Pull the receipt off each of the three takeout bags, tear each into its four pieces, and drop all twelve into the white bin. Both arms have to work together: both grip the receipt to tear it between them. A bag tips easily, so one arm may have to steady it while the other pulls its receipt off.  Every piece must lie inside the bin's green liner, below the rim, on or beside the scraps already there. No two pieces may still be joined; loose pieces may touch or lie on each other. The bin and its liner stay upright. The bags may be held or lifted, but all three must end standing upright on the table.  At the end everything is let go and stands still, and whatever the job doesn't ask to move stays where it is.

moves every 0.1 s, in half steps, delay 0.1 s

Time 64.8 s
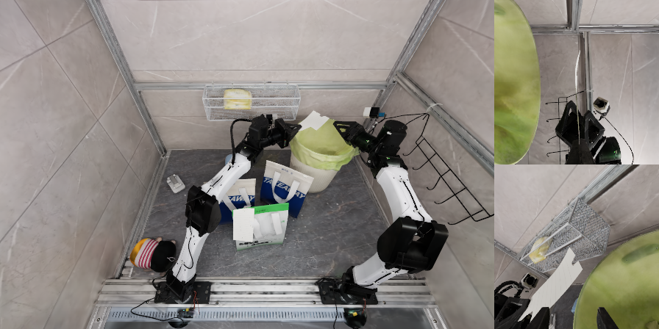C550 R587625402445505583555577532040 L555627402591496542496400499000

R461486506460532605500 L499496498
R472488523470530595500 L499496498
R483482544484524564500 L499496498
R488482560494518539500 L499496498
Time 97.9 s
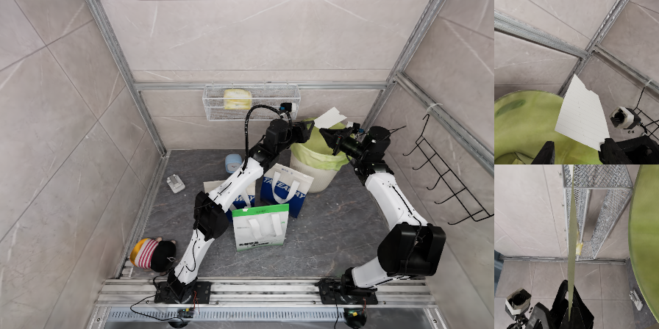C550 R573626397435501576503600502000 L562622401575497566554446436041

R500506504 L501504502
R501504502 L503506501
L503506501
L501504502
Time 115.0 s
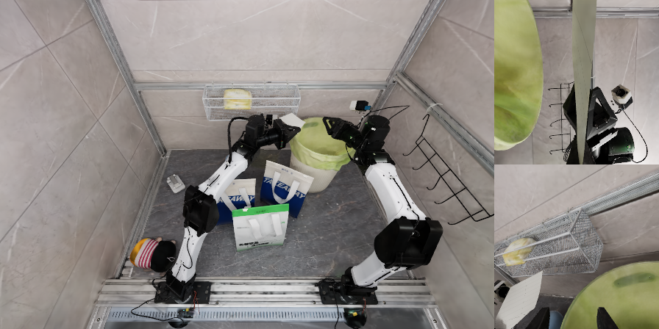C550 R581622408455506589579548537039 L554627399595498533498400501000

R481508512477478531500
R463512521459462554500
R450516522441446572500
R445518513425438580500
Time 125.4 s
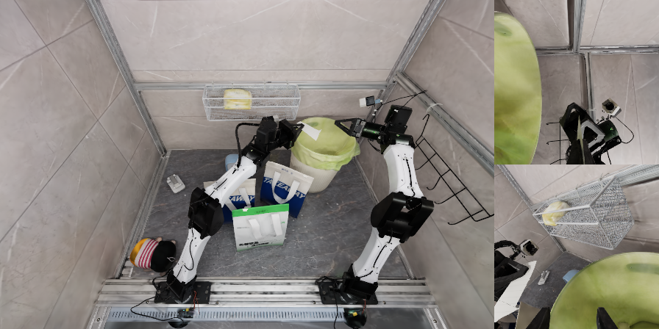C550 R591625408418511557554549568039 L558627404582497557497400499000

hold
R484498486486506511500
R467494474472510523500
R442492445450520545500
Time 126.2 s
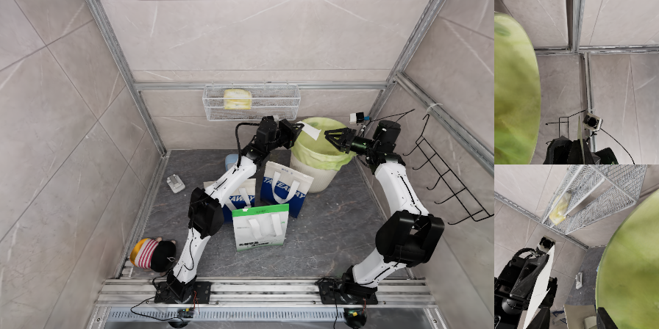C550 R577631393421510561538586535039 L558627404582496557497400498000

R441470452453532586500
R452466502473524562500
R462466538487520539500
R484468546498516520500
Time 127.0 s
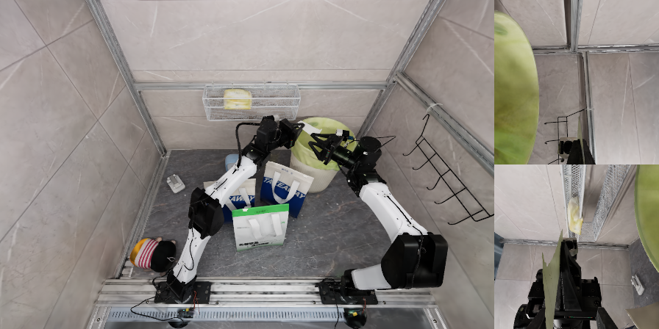C550 R562629389429498570502600505039 L558626403583496556496400498000

R505482508507506500461 L494504506
R505484508507506500481 L494502506
R503496508 L492492503
R503496508 L494492501
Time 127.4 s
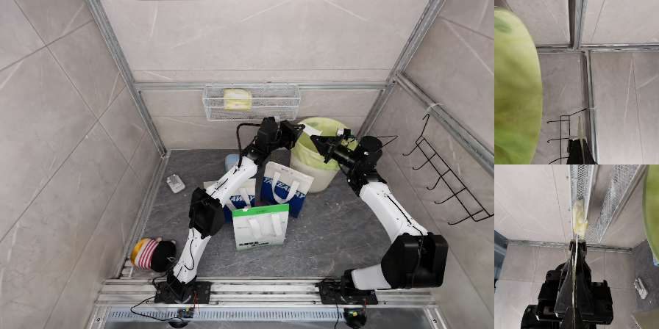C550 R563627389429496571501600507000 L559627404583497556497400499000

R503496508 L496492500
R504496500503510501500 L496492500
R505496492503518501500 L496494498
R508498483503528501500 L496494498
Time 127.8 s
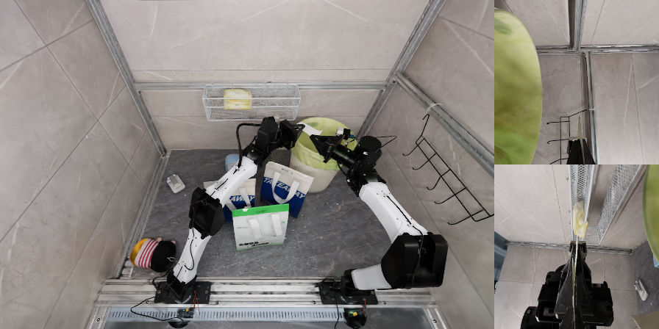C550 R562627390431496572501600507000 L558627404582497557497400499000

R514502470504536502500 L500494496
R521500451503536501500 L498494497
R526500439503534501500 L499494498
R542480469512516478500 L499496498
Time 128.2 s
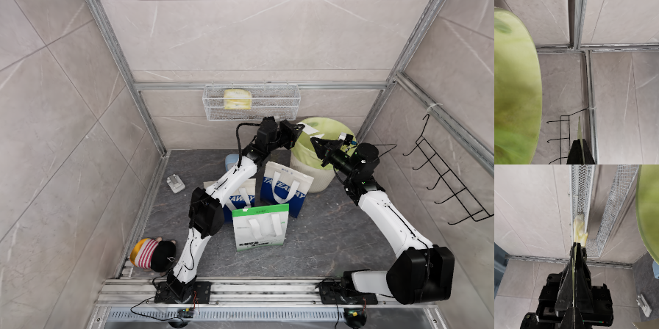C550 R563626384444494583501600509000 L559627404583497556497400499000

R552466503522502456500 L499494498
R563462552536482426500 L497496499
R562464577545464406500 L497496499
R560498580555448395500 L497496499
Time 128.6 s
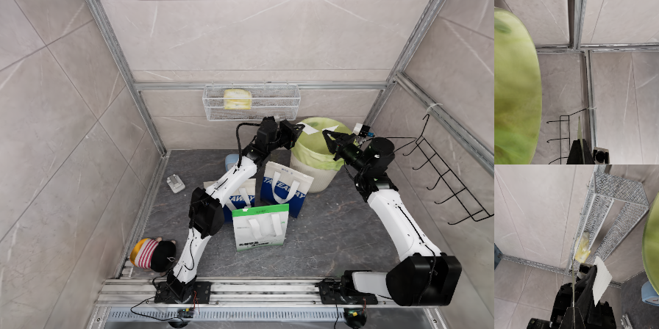C550 R574618390446494584523595522000 L559627404583497556497400499000

R557532573559438395500 L497496499
R544556548555438411500 L497496499
R534558528551440428500 L497496499
R510544496533454455500 L499494498
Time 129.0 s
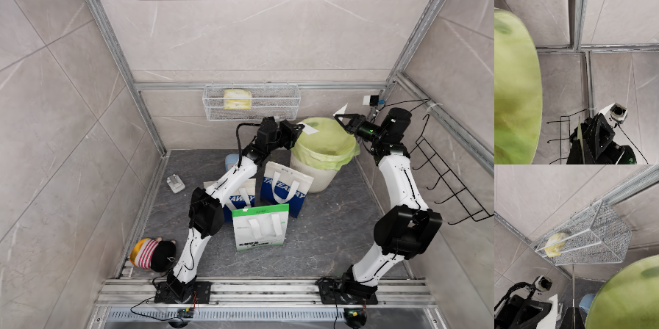C550 R588618407430503571556564553000 L559628404583497556497400499000

R492522476520468476500 L498494497
R483510468508478490500 L498494497
R486502474504484495500 L499494498
R491500478499488498500 L499492498
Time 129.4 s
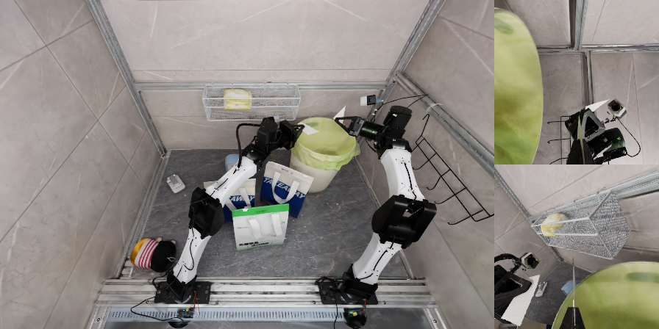C550 R589623408422507562557548567000 L558628404583497556497400499000

R493498481498490501500 L499494498
R493498485498494501500 L499494498
R496500490 L499494498
R499500494 L499494498
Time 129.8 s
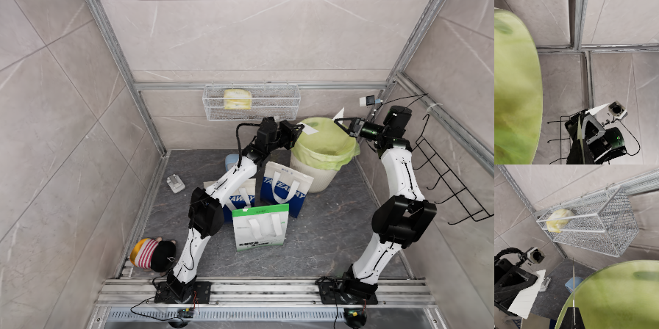C550 R588623406419507559554548569000 L558628404583497556497400499000

R501500494
hold
hold
hold
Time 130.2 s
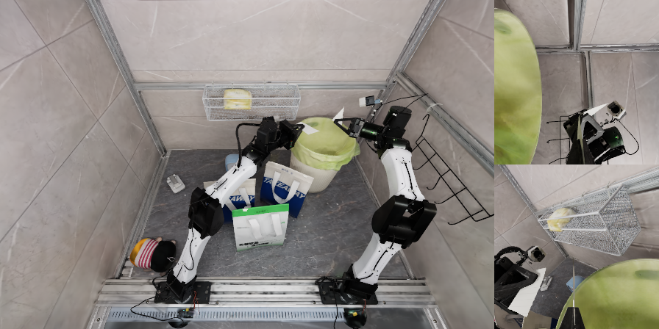C550 R588623406419507558554549569000 L558627404583497556497400499000

R499496498
R501494497
R501494497
R502496499
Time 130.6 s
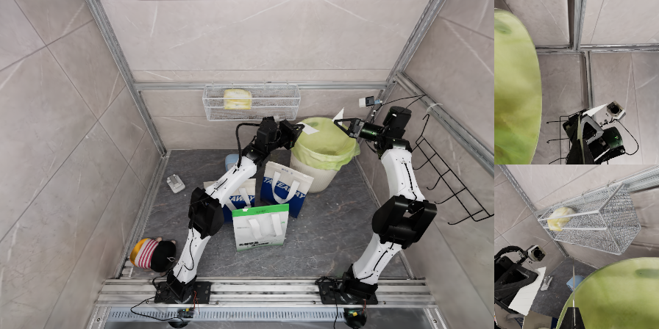C550 R588623406419507558554549569000 L558627404583497556497400499000

hold
hold
hold
hold
R499502503498500501540
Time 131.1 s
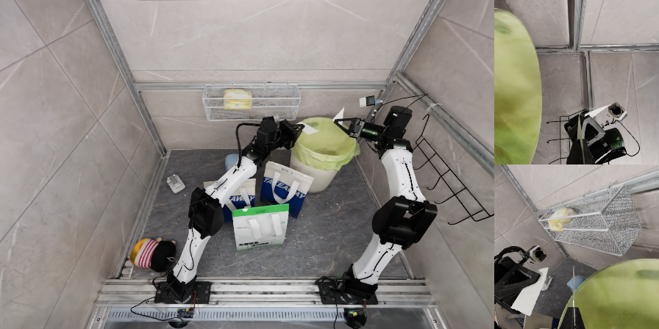C550 R588622405419507558554548569000 L558627404583497556497400499000

R499502503498500501540
R501502502498500501527
R502502503
hold
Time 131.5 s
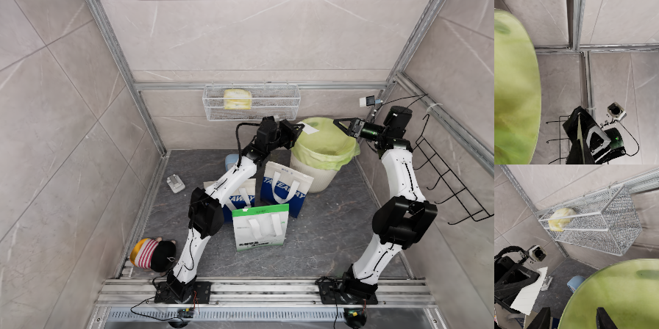C550 R588622405419507558554548569039 L558627404583496556497400498000

hold
R488502489484498512500
R475502478467496526500
R456506457440494547500
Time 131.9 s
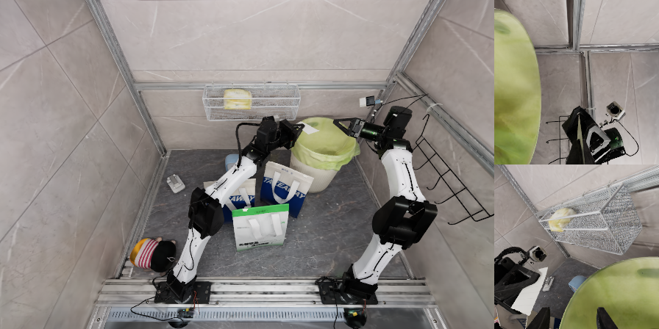C550 R587623405419507558552553567039 L558627404583496556497400498000

R441498440421490562500
R432492429409488569500
R434488428404488572500
R432494460419492563500
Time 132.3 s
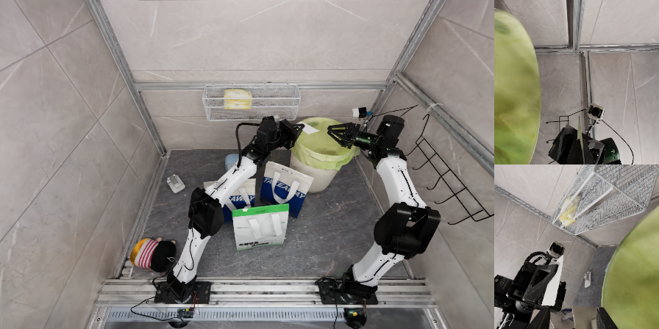C550 R580627397416506554530588538039 L558627404583496556497400498000

R427500494431496552500
R426494525459498533500
R430492539478502518500
R454496543492506510500
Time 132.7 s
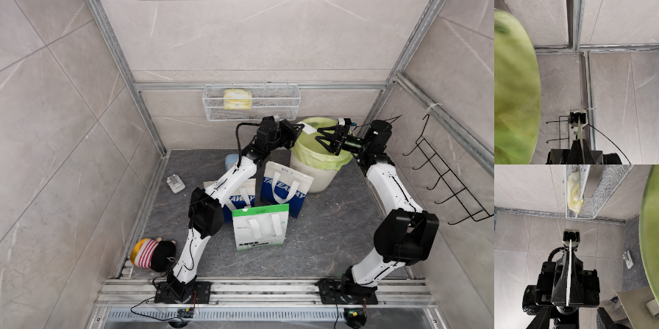C550 R567627393412502548506600507039 L558627404583496556497400498000

R473500543496508505500
R491500531499508503500
R499494524503506501500
R499494517504504500461
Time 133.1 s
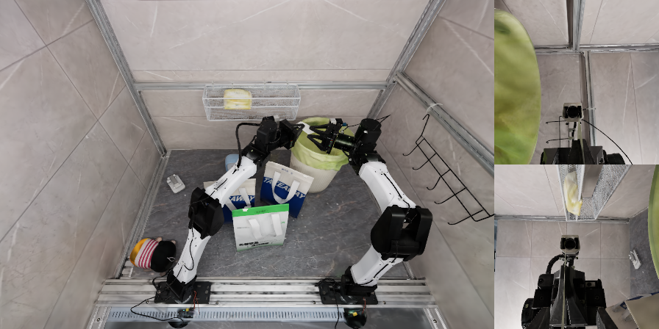C550 R562628397413502549503600501039 L558627404583496556497400498000

R498494515506502499461
R498496515504502500482
R498502515
R500502514
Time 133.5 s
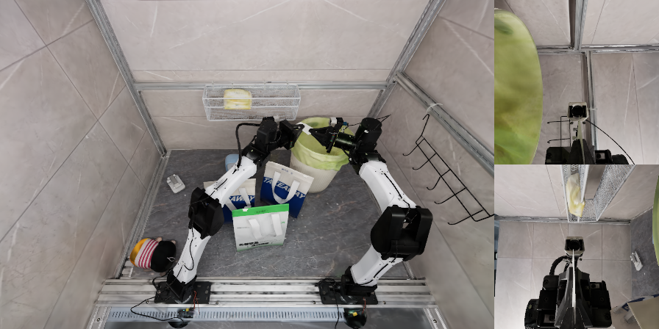C550 R562627397413501550502600502000 L558627404582497556498400499000

R500502512
R502502511 L502496499502500499540
R503502508 L503498498502500499540
R503502505 L503498498502500499527
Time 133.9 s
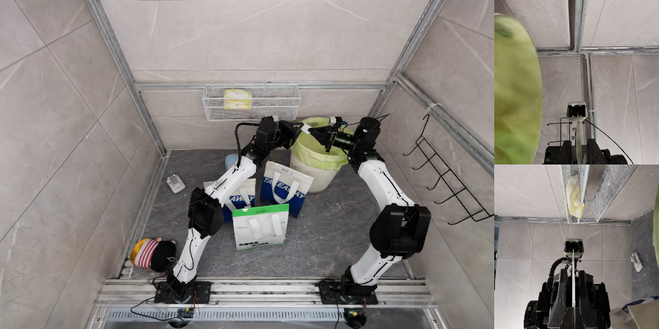C550 R562628399414501551503600502000 L557627404582497557497400499039

R500496496
R497492492 L503502498
R497494492 L502504499
R497494492 L502504499
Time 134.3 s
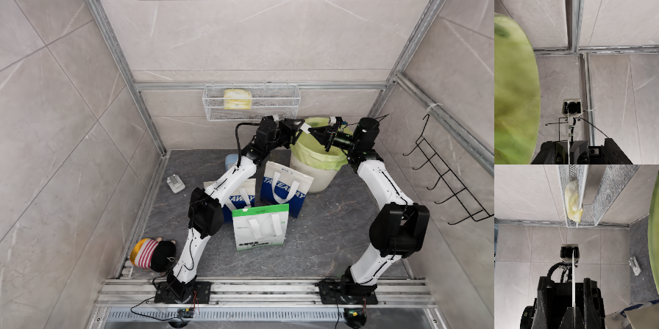C550 R562628400414501552503600503000 L558626404582496557496400498041

R497496492 L500504500
R500496493502496499500 L487504491
R503496493503498498500 L475504483
R524486504527502483500 L447502465
R543476516548510467500 L424492453
R566472530572516450500 L410478443
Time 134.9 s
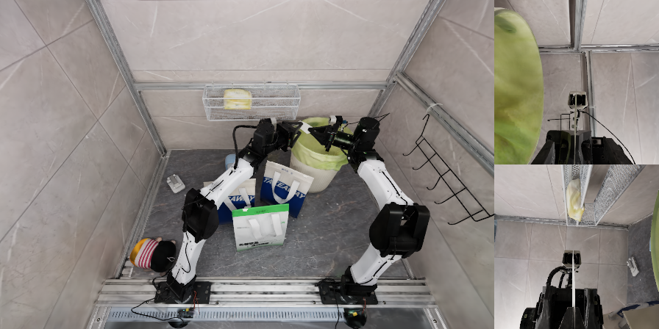C550 R563626400414501551507599510000 L554628399582498557498400500041

R583486545584520435500 L399464445
R588508553588522426500 L428474467
R591524559585522421500 L462494488
R570530548566518435500 L494522506
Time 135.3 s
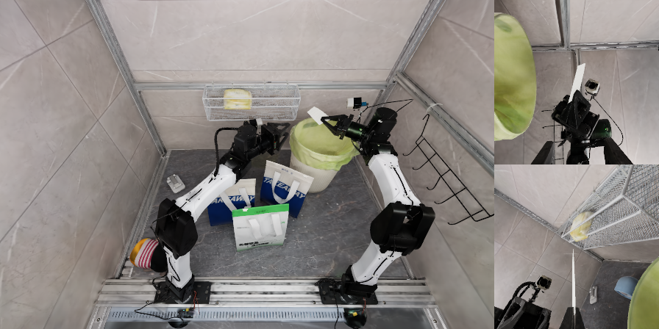C550 R575618404419500559537577551000 L540618389582493557495400496041

R551528536546514450500 L505548516491502508500
R527528521523510469500 L504552518491502508500
R516526514508506483500 L504550518491502508500
R510526512499504494500 L504548518491500508500
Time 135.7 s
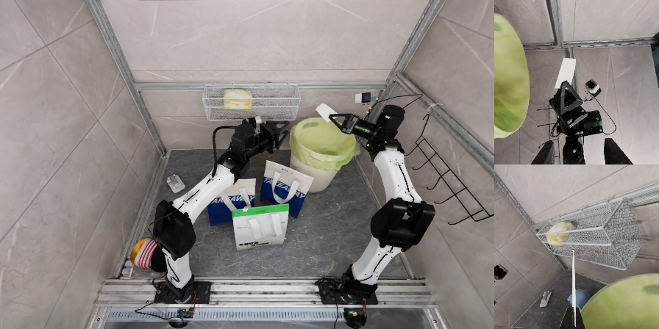C550 R582619408424502564557549566000 L539616389582492556494400494041

R509524511494504499500 L504542518493500507500
R509522511491504501500 L504534514493500504500
R509522511491504501500 L504524510495500503500
R506522510491504501500 L500512504
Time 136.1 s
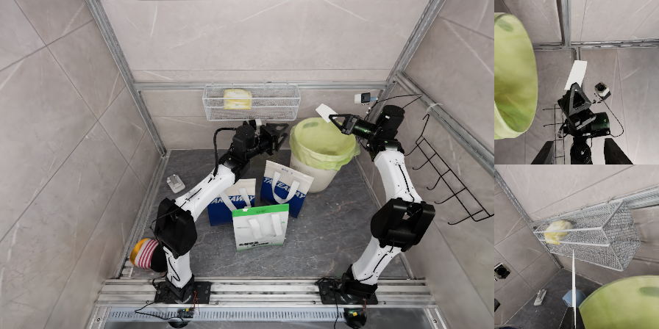C550 R582619409424503565558547566000 L540622391582496556496400498041

R505518508492502503500
R503510505 L499496498
R501504502 L499496498
L499496498
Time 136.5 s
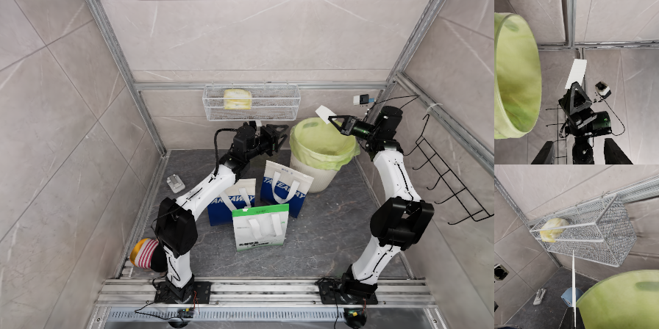C550 R583622410425505566559549564000 L540623391582496556497400498041

L499496498
L499496498
L499496498
L499496498
L499496498
L499494498
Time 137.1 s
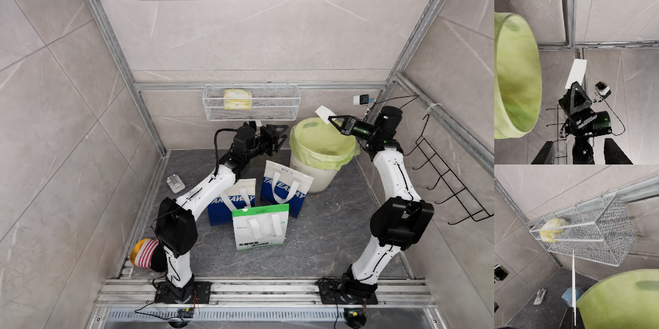C550 R583622410425505566559549564000 L540623391582496556497400498041

L499494498
R500500500502500499540 L499494498
R500500500502500499540 L499494498
R500500500502500499527 L500494500
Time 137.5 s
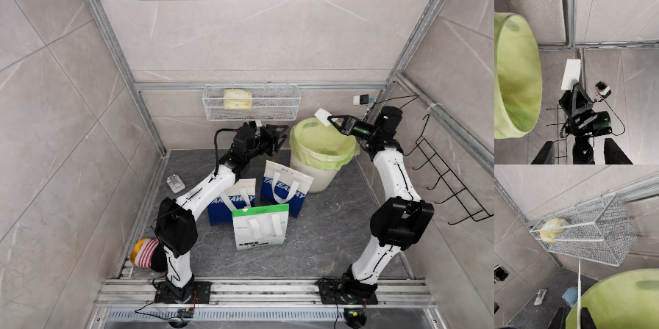C550 R583622410425505566559550564038 L540623391582497556497400498041

L500494500
L500494500
L500494500
L500494500
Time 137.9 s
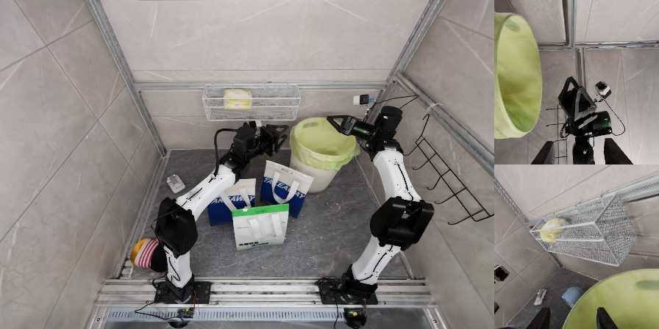C550 R583622410425505566559550564039 L540623391582497556497400498041

L500494500
R511494491 L500494500
R520488483 L499494498
R535478469 L499494498
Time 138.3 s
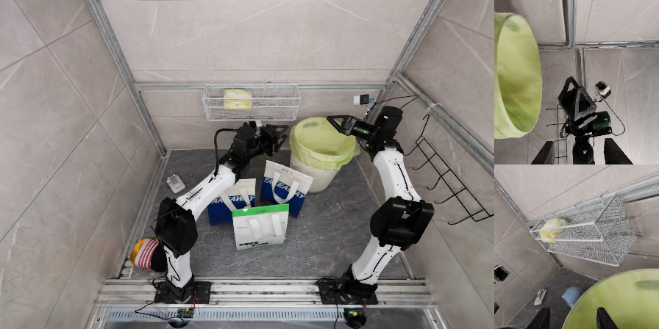C550 R584622410425505566559550564039 L540623391582497556497400498041

R539470457 L499494498
R534462448 L500496500
R520456445503494498500 L500496500
R508450445506492499500 L499496498
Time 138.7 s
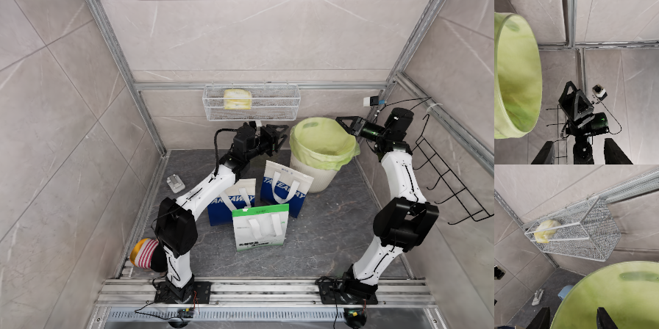C550 R592622408427506568561552560039 L540623391582497556497400498041

R503448448508492497500 L499496498
R501448452508494497500 L500496500
R500450455508494497500 L500496500
R498450456508494497500 L500496500
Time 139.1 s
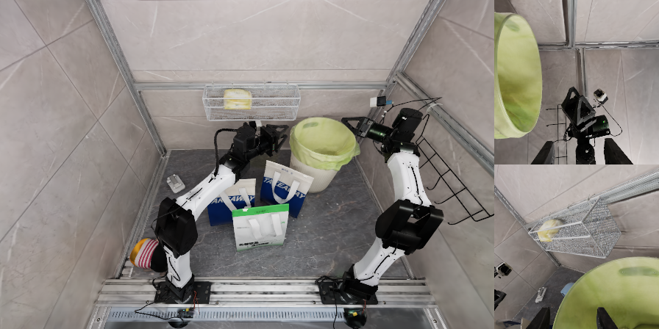C550 R595620405426506567560553561039 L540623391582497556497400499041

R498450459508494497500 L499496498
R498452459508496495500 L500496500
R494454461508496495500
R493456462508496495500
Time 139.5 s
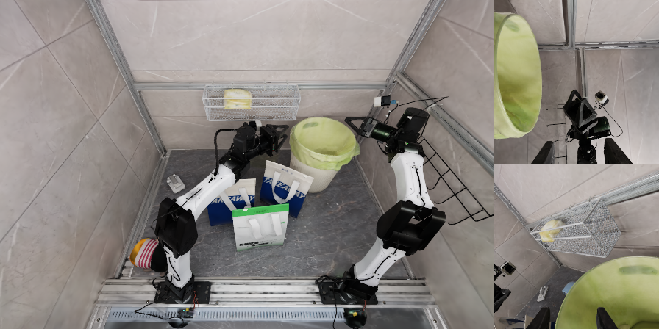C550 R597619403426505567559553561039 L540623391582496556497400498041

R490458466508496497500
R489460467508496497500
R488460470508496497500
R486462471508496497500
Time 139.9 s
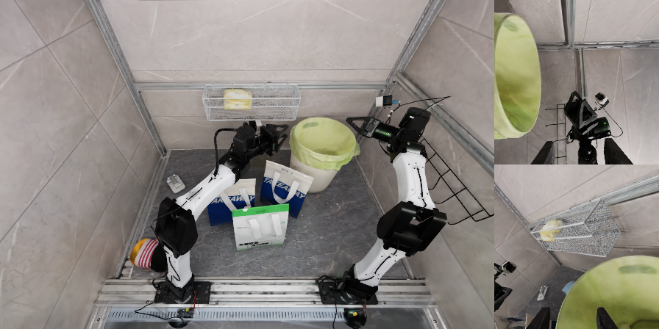C550 R598618402426506567559552561039 L540622391582496556496400498041

R487462472508496497500
R487462472508496497500
R489466474508496497500
R493476481505498497500
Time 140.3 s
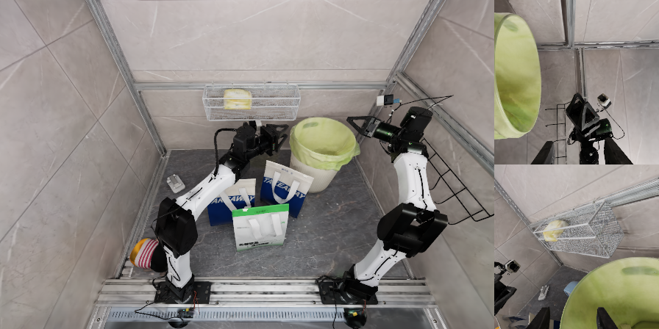C550 R597616400425505566559551563039 L540622391582496556496400498041

R497490492
R501504502
R504512507
R504512507
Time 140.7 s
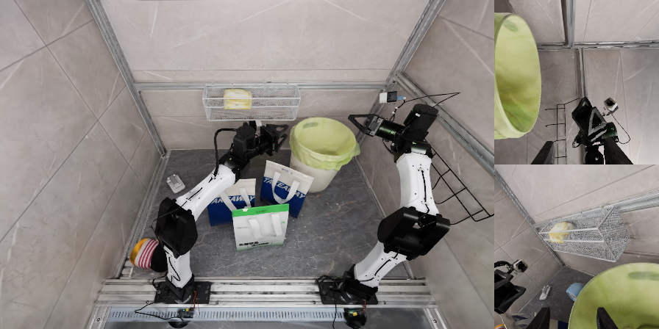C550 R596612398425504566559548565039 L540622391582496556496400498041

R504510507
R503508508
R503508508
R503508508
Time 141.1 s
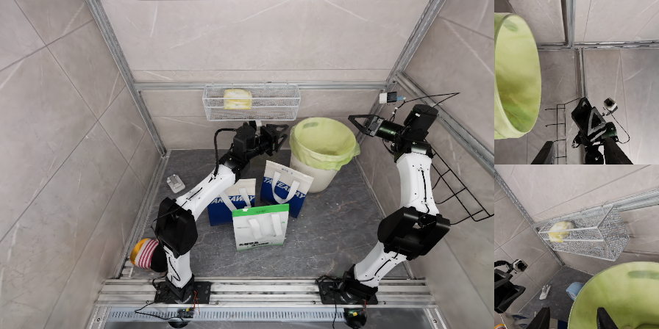C550 R596612398425504566559549564039 L540622391582496556496400498041

R501508506
R501508506
R501508506
R501506506
R501506506
R501506506
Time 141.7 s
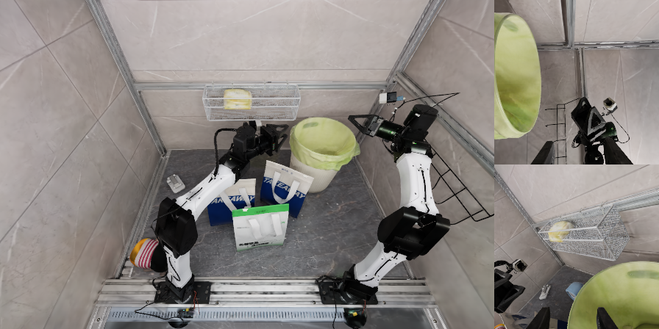C550 R596613398425504566559549564039 L540622391582496556496400498041

hold
hold
hold
hold
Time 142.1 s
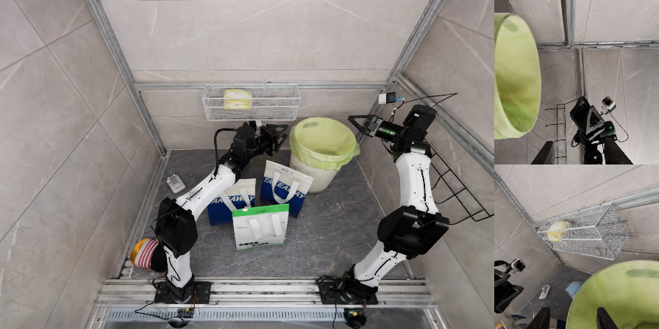C550 R596613399425505566559549564039 L540622391582496556496400498041

hold
hold
hold
hold
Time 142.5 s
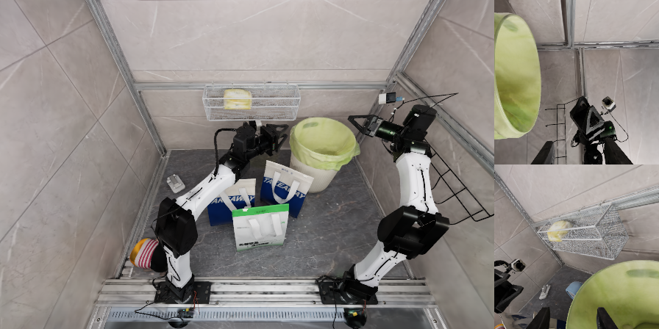C550 R596613399425505566559549564039 L540622391582496556496400498041

done
